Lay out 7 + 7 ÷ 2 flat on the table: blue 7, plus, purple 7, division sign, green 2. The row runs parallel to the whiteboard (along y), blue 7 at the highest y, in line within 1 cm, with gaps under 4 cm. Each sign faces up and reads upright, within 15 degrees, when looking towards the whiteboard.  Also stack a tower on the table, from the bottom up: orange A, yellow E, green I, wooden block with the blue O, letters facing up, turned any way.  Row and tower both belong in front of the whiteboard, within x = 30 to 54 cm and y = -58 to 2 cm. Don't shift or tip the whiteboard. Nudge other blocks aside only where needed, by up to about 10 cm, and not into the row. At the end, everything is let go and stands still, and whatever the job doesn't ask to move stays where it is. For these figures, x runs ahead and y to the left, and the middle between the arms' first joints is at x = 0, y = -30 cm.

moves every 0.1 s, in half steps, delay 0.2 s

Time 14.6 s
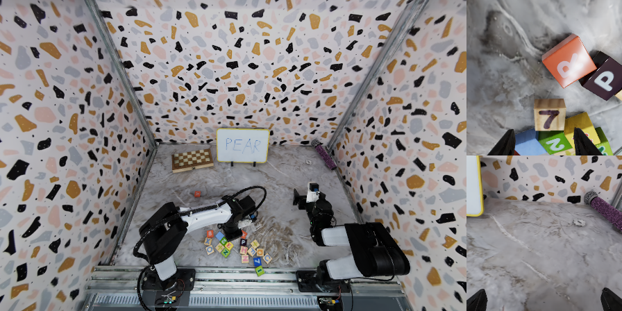C549 R593695370502525597600492500094 L503711320500600499541499409048

L506508497
L509514495500504500500
L509528495
L506538497
L504542501
L506540503
L507530505
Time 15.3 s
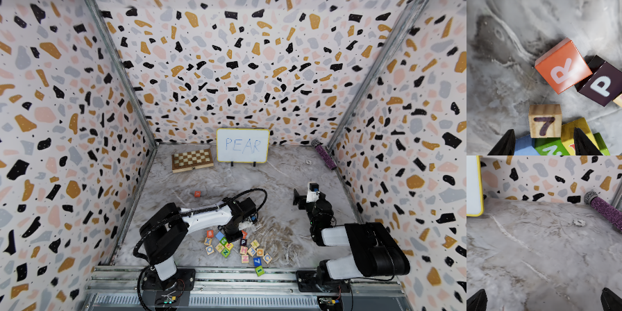C549 R593695370502525597600492500094 L504713319501600499540499408048

L504520503
L502516502
L500516500
L498516498
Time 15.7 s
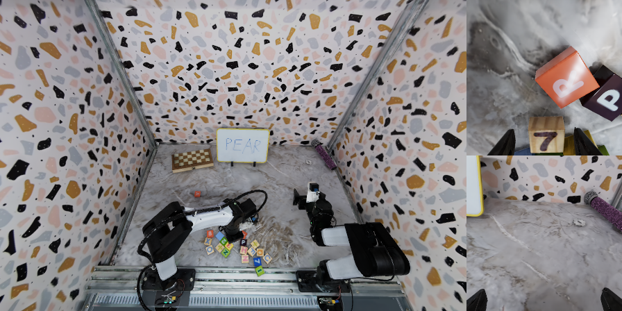C549 R593695370502525597600492500094 L505715320502600500540499408048

L498516498
L498514498
L500508500
hold
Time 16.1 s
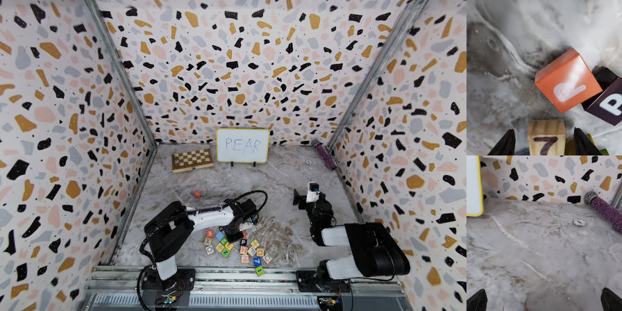C549 R593695370502525597600492500094 L505717320500600499540499408048

hold
hold
hold
L500498500500500500471
L500498500500500500471
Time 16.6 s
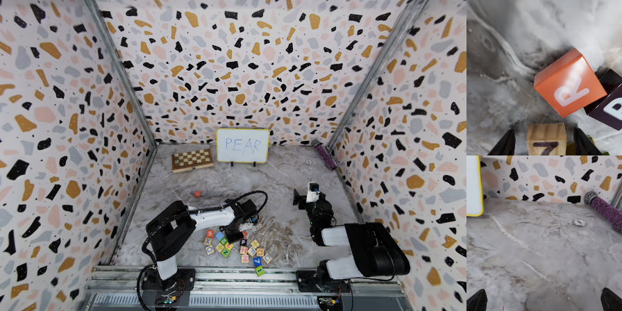C549 R593695370502525597600492500094 L505717320500600499540499408048

L500498500500500500485
L502498502500500500492
L502498502500500500492
L502498502500500500492
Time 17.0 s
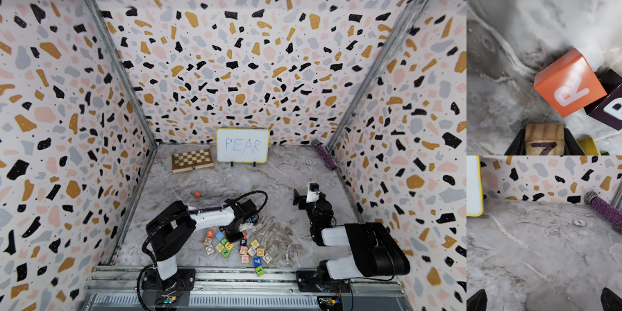C549 R593695370502525597600492500094 L505717320500600499540499408028

L502468502
L502440502
L502422502
L498416498
L489434509500488500490
L484456520500474502490
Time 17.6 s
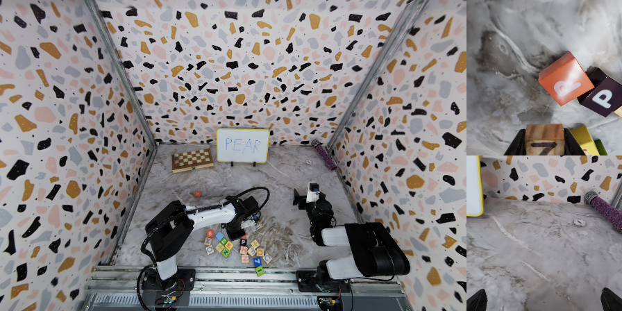C549 R593695370502525597600492500094 L507710321501600499540499408028

L480476563498438502490
L477486602498406502490
L477498634498382500490
L478508640498370500490
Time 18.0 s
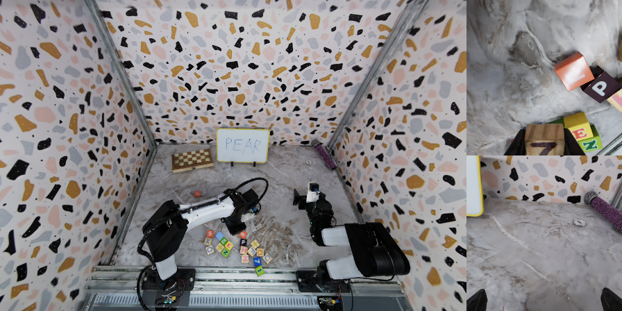C549 R593695370502525597600492500094 L506704330501600500559499419028

L478512624496374502490
L482514613496380502490
L486510580496406502490
L487508554496428502490
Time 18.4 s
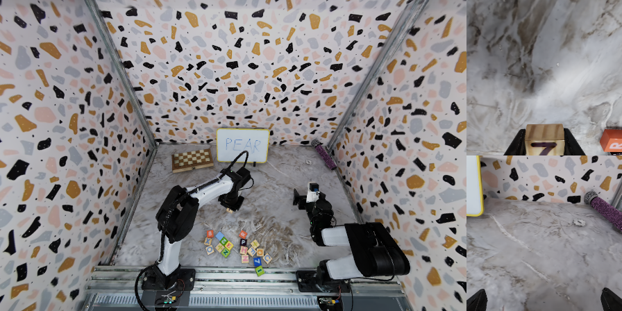C549 R593695370502525597600492500094 L503707353501600500595499469028

L491522527496456502490
L498540516496474502490
L502548512496486502490
L504550516498492500490
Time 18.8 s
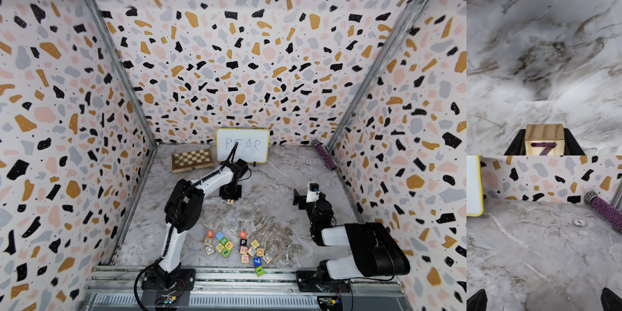C549 R593695370502525597600492500094 L503710360501600500600499495028

L502534514
L501522510
L499512506
L494510503
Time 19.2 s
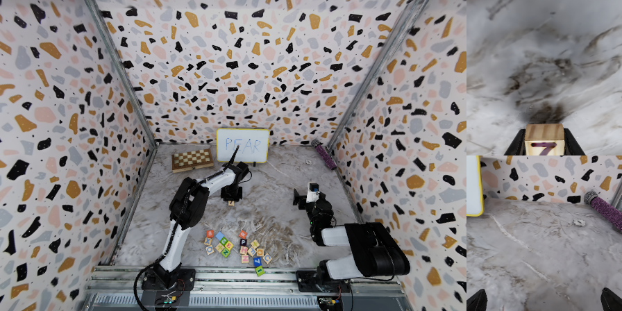C549 R593695370502525597600492500094 L504715362501600499600499497028

L494510501
L492510499
L492510497
L492508497
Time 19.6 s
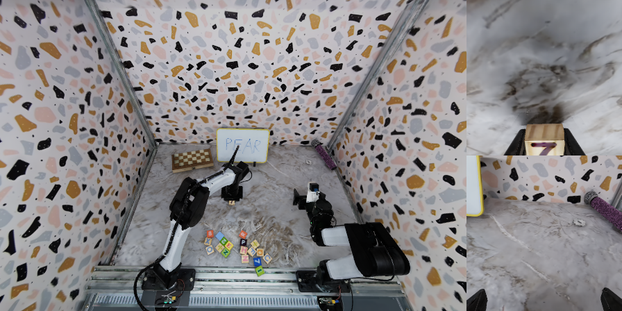C549 R593695370502525597600492500094 L504716363501600500600499497028

L492508497
L494508497
L496506497
L499502496
hold
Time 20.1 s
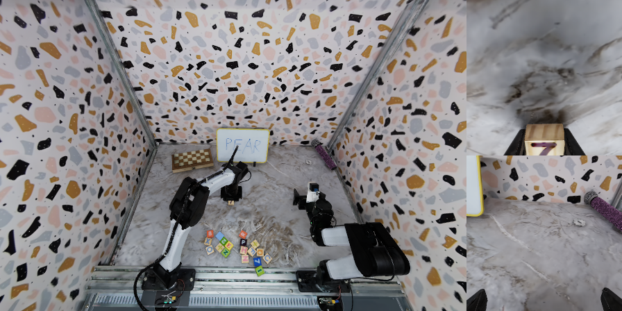C549 R593695370502525597600492500094 L503717363501600499600499499028

hold
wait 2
L500496500500500500514
L500496500500500500509
L500462500500500500505
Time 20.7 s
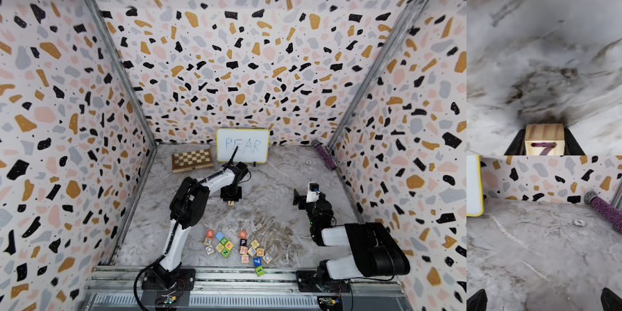C549 R593695370502525597600492500094 L503717363500600499600500499035

L500428500
L502406502
L504398503
L506420481
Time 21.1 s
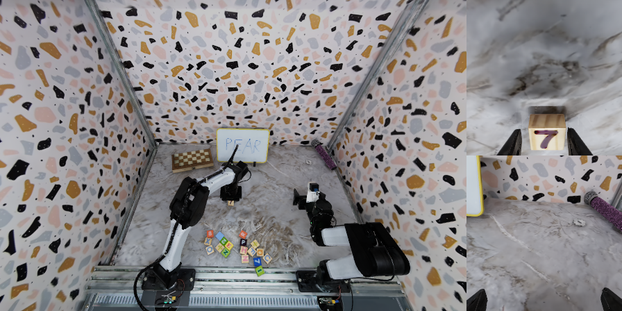C549 R593695370502525597600492500094 L503712363500600498600500499037

L509438461
L528450416504498499508
L545458377504496499508
L559464349504494498505
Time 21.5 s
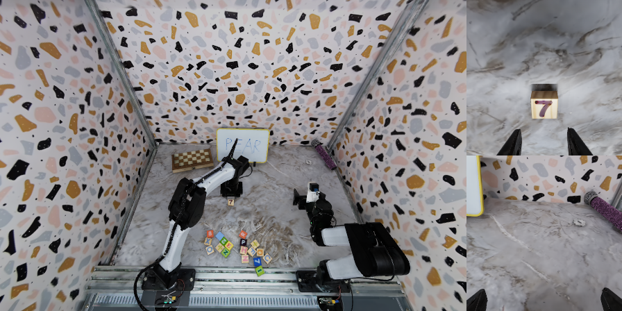C549 R593695370502525597600492500094 L504705359499600497600501500040

L570466352507490495500
L569474358509484493500
L567480358507482491500
L564490357507480493500
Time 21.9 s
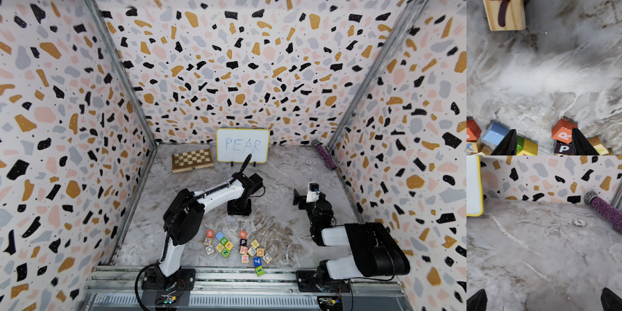C549 R593695370502525597600492500094 L515703329497600497600503499044

L566494356507480491500
L564496367505480491500
L557498378505480491500
L543494414505480491500
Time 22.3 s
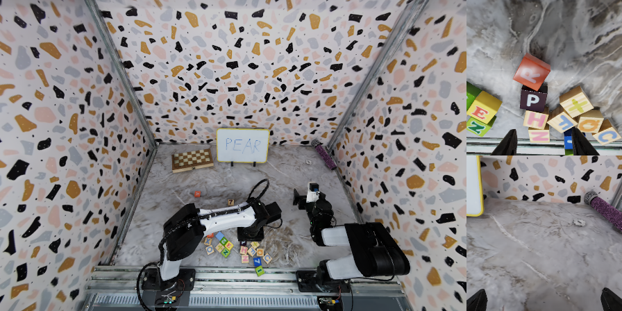C549 R593695370502525597600492500094 L524704307496600498600504501044

L531494442503482494500
L517512472501486496500
L510530485501490496500
L507538489502494498500
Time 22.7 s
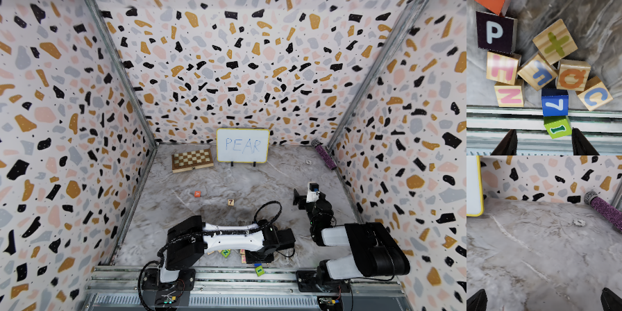C549 R594695370502525597600492500094 L529705294499600499600501507044

L505538491
L509522493
L509510495
L508502497
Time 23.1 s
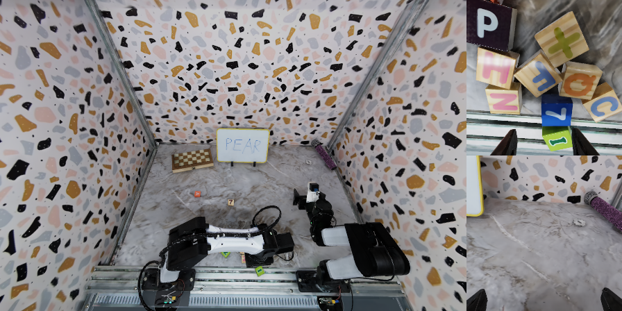C549 R594695370502525597600492500094 L529710294499600499599501510044

L504500498
hold
hold
hold
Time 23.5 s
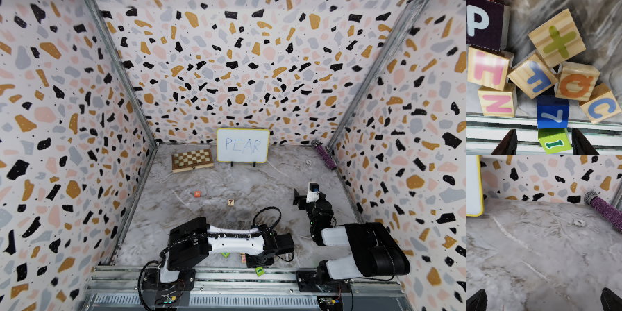C549 R594695370502525597600492500094 L530710294500600499599500511044

hold
hold
hold
hold
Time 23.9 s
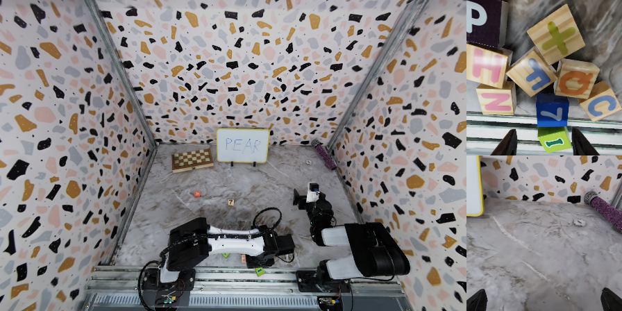C549 R594695370502525597600492500094 L530710293500600499599500510044

L504504498
L507508495
L509512493
L509510495
L508518499
L506526501
L506528503
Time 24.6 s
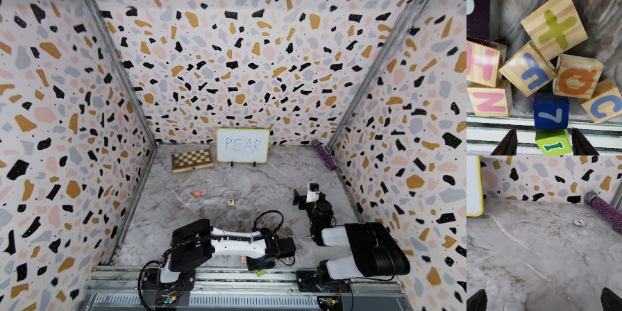C549 R594695370502525597600492500094 L531713291500600499600500510044

L506526503
L506514503
L504506503
hold
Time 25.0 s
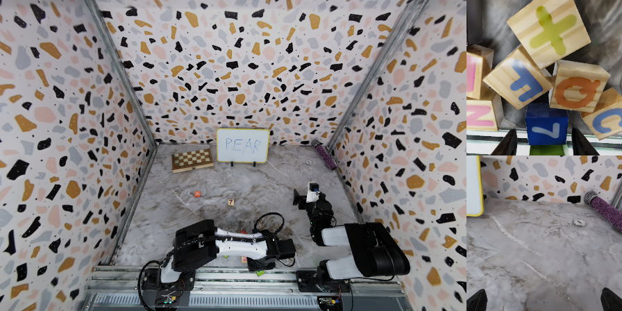C549 R594695370502525597600492500094 L532717292500600499600500510044

hold
L498502502
L496502502
L496502502
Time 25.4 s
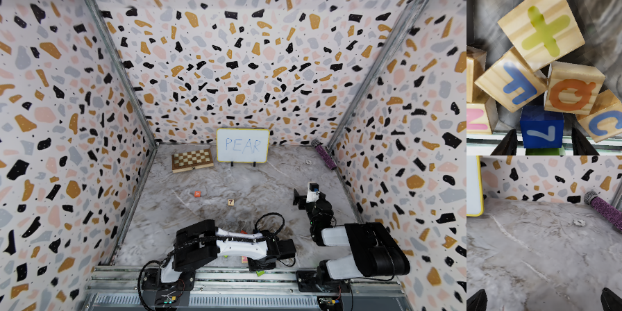C549 R594695370502525597600492500094 L533717292500600499600500510044

hold
hold
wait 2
L500498500500502500475
L500498500500502500475
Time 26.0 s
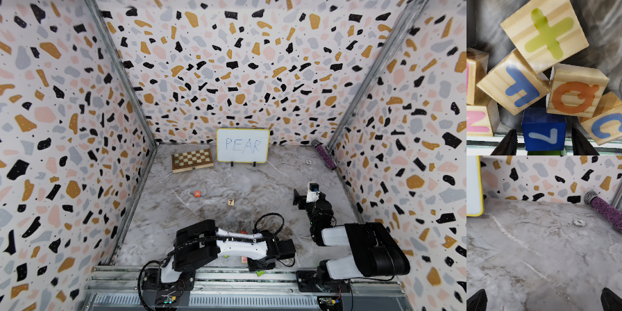C549 R594695370502525597600492500094 L532717292500600500600500510039

L500498500500502500486
L500498500500502500491
L500498500500500500491
L500498500500502500491
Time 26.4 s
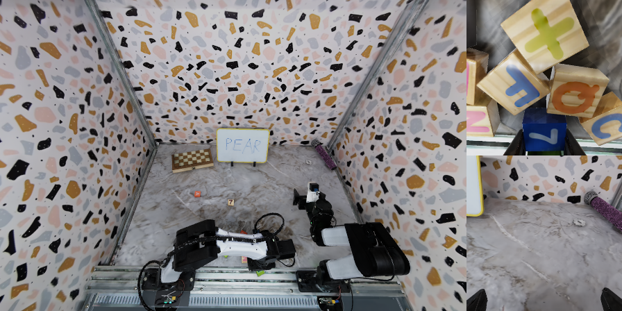C549 R594695370502525597600492500094 L532717292500600500600500510029

L500466500
L500434500
L502414502
L506402501
L490420513501492496490
L473442526500484498490
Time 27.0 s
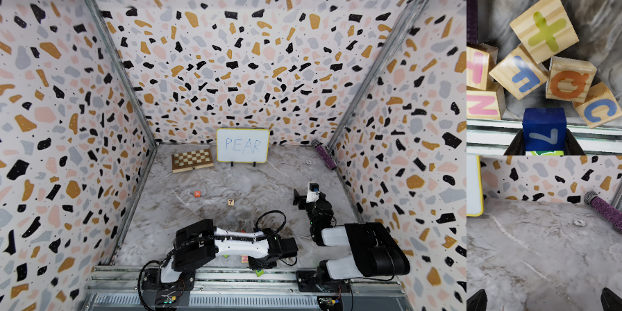C549 R594695370502525597600492500094 L533708292500600500600501510029

L444460564500460500490
L422468599500438500490
L401472624500420500490
L399472628500414498490
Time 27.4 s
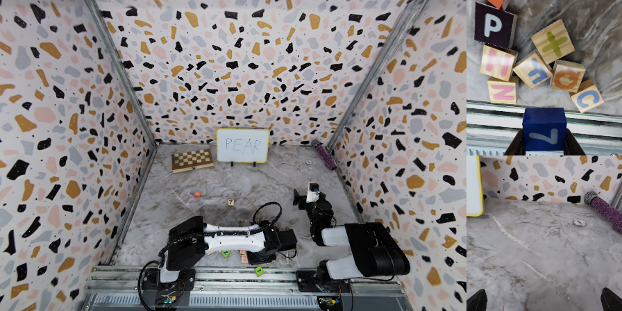C549 R594695370502525597600492500094 L525704303499600500596501529029

L403476625502414498490
L405480623502414498490
L405488621500414498490
L403490621500414498490
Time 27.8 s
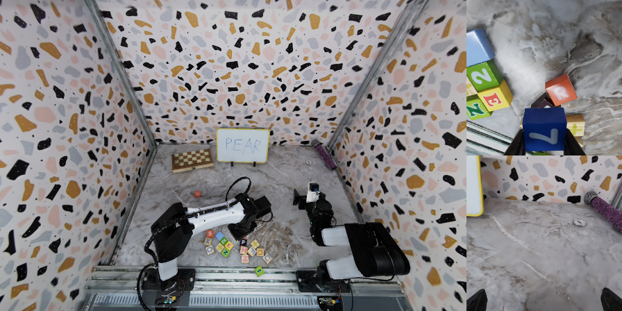C549 R594695370502525597600492500094 L511702323499600500576501565029

L403496621502414498490
L409500623502414498490
L420504617502420498490
L430508614502424498490
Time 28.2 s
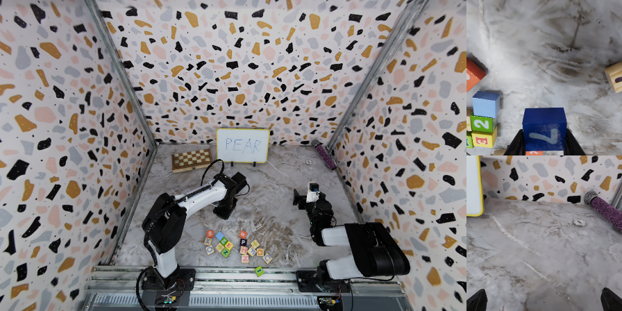C549 R594695370502525597600492500094 L493702343499600500539501592029

L448518583502442498490
L467528561502458498490
L488544532502476498490
L501552522502486498490
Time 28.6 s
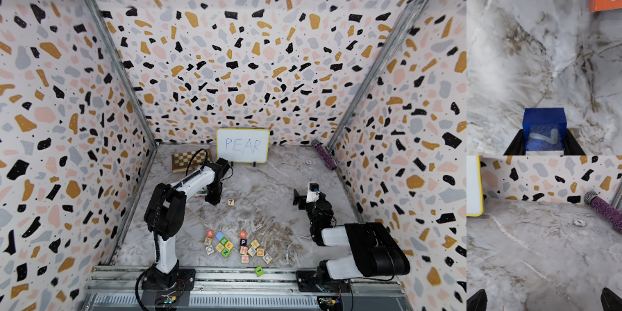C549 R594695370502525597600492500094 L482706358499600499507501600029

L506552513502492498490
L503550510502494498490
L503536510
L503524510
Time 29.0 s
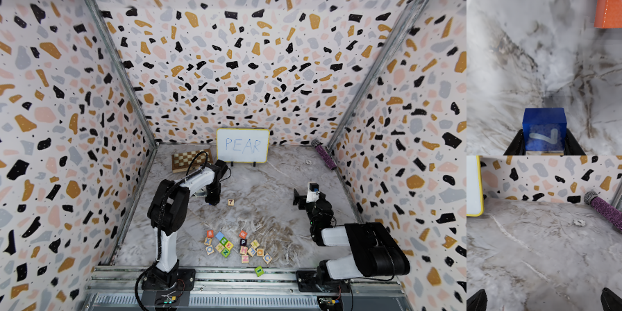C549 R594695370502525597600492500094 L482713360499600499503501600029

L503512508
L501508504
L498508502
L498506500
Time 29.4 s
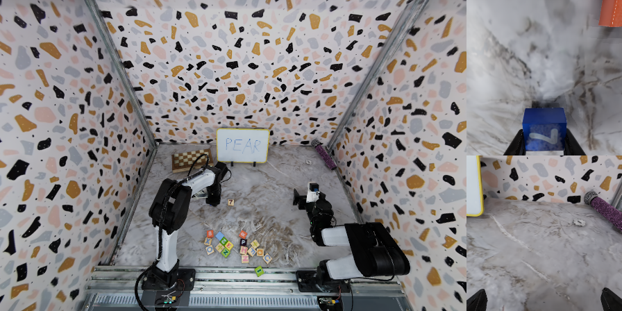C549 R594695370502525597600492500094 L482716361500600501503499600029

L498506500
L498506498
L498504498
hold
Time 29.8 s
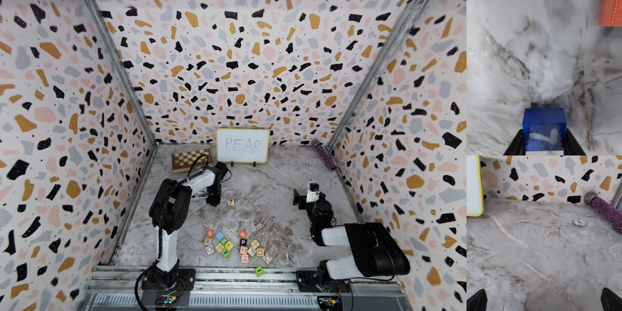C549 R594695370502525597600492500094 L482716361500600501502499600029

hold
hold
hold
L502498500498500498514
L502498500498500500508
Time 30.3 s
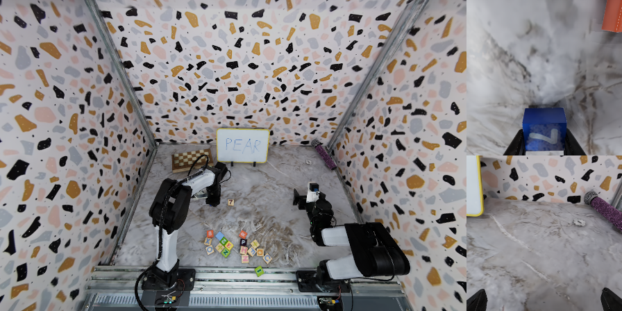C549 R594695370502525597600492500094 L482716361500600500501500600030

L502466500498500500505
L502432500
L502412502
L502406500
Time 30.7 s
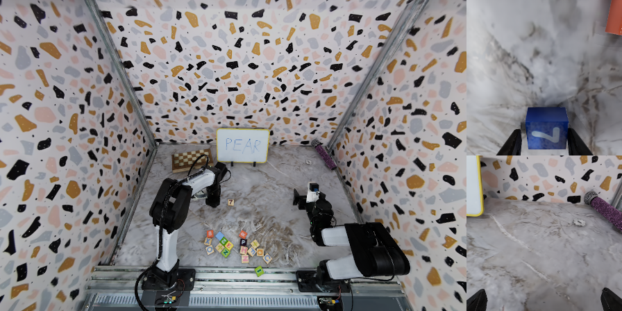C549 R594695370502525597600492500094 L482715361499600499501501600037

L503424477502508498500
L505442459502516498500
L513460416502538498522
L519474379502556498522
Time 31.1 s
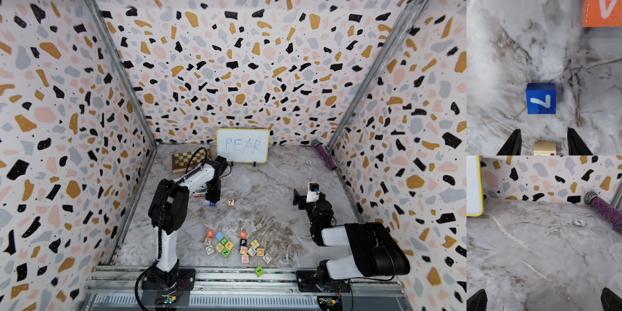C549 R594695370502525597600492500094 L482706361499600499501501600037

L530484353502572498512
L534488359505578495500
L534496375507576493500
L532504385507570491500
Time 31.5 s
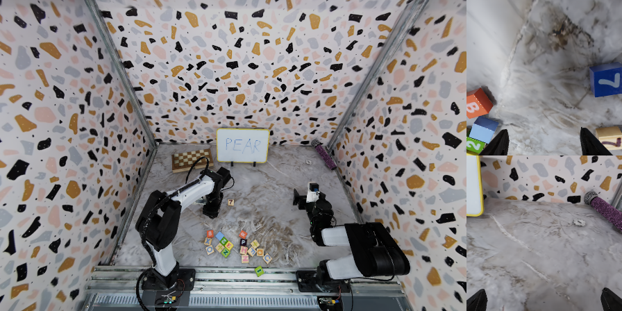C549 R594695370502525597600492500094 L484705338497600496531504595058

L526502420507554491500
L521498447507540491500
L519504477507524491500
L515516490507514493500
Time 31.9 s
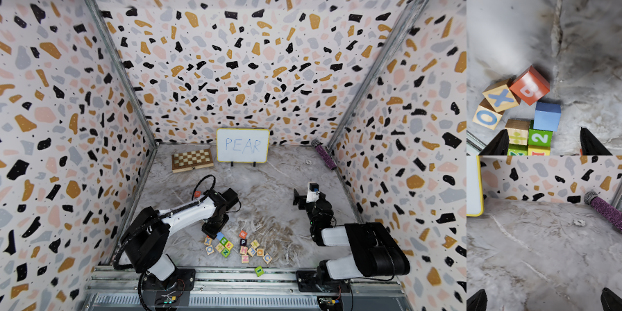C549 R594695370502525597600492500094 L488707321497600497558504581058

L514520496505508493500
L516518498505506493500
L514510502505506493500
L512504500503504496500
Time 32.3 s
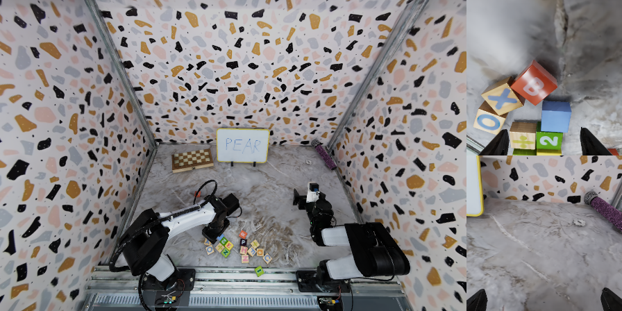C549 R594695370502525597600492500094 L488710319498600498561503579058

L510500501503504496500
L508500499
L506500499
L506500497
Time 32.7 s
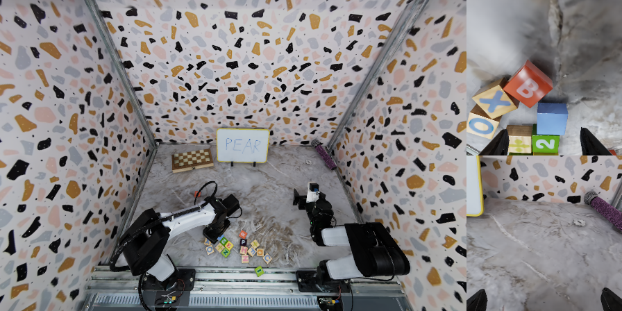C549 R594695370502525597600492500094 L489711320500600499561501579058

L506498497
L504496499
L502496500
hold
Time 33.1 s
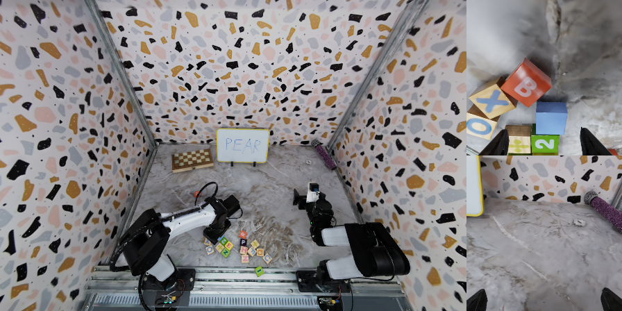C549 R594695370502525597600492500094 L489711319500600499562500578058

hold
hold
hold
hold
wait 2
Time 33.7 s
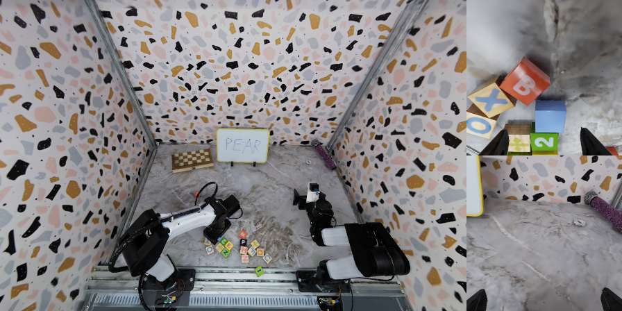C549 R594695370502525597600492500094 L490711319501600500563500578058

hold
L506504497500504502508
L511508495500506502508
L513510494500506502494
L512512498500504502490
L506526501498502502494
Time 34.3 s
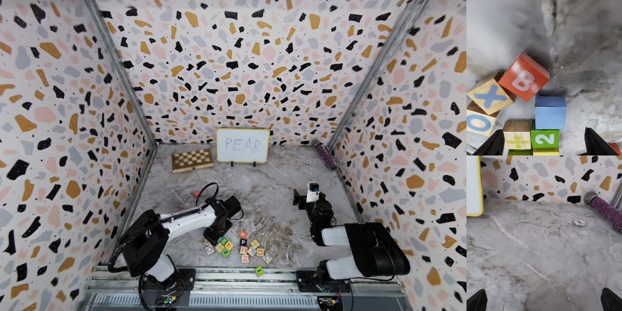C549 R594695370502525597600492500094 L491711318501600500565499576062

L502538502
L501540504
L503536506
L507522507
